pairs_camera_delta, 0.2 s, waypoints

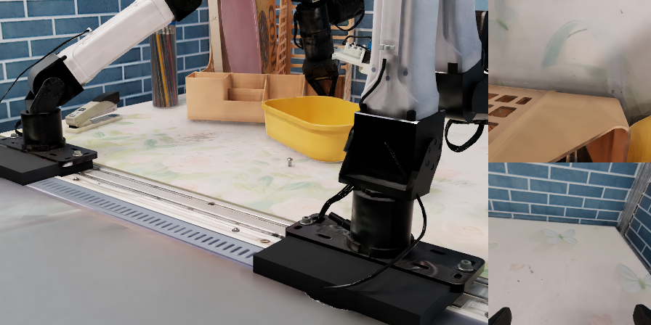R 393 -87 862, 70 -3 71, 71 6 -70, 94. L 171 -133 1234, 23 86 45, -19 49 -85, 7. Camera 296, 0 -96 -30

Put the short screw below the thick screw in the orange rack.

R: position x=+0 y=+0 z=+0 rotation rx=+0.0 ry=+0.1 rz=+0.0 | L: position x=-2 y=+7 z=+5 rotation rx=+1.0 ry=-0.7 rz=+0.8 grip=-7
